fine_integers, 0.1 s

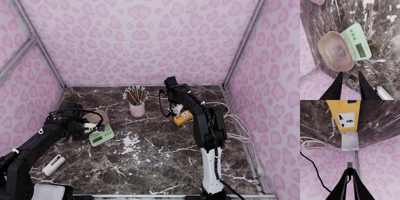R 483 -284 145, 41 -64 -65, 86 51 4, 13. L 308 269 116, 40 -6 -91, -91 -8 -40, 37. Camera -132 -66 886, 64 2 -76, 1 -100 -2
48343,-28415,14467,11692,20093,-4880,1340,30790,26905,11618,-20914,19520,-4969,3729

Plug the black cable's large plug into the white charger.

48524,-28257,13953,11383,20327,-5218,0,30792,26903,11608,-20916,19522,-4965,3612
